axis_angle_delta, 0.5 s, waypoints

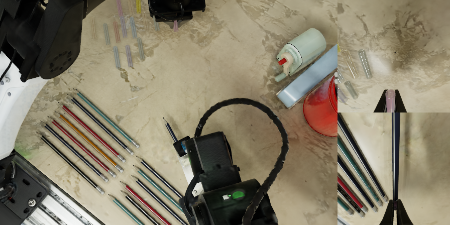R 199 -43 47, 3 4 -100, 91 -42 1, 6. L 444 220 41, -7 -6 -100, 70 -71 -1, 9. Camera 150 14 756, 19 14 -97, 61 -79 0

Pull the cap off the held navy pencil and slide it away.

right position: -1.1 -2.1 -3.1; rotation: 0.04 -0.14 0.99 22.6; gripper: 0.0
left position: 0.7 2.9 -2.6; rotation: 0.00 -0.03 1.00 2.5; gripper: 0.0
